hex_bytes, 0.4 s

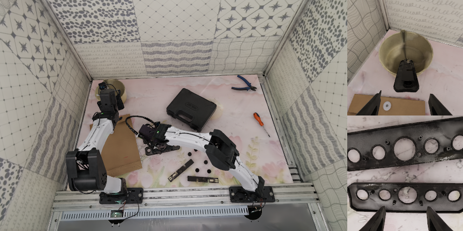R -83 938 364, -6 98 21, 98 1 21, 55. L -338 794 559, -33 56 76, 92 2 38, 64. Camera 977, -2 86 51, 100 2 0

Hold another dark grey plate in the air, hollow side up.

7FE8047FA80080080066D8008008008008008004FF
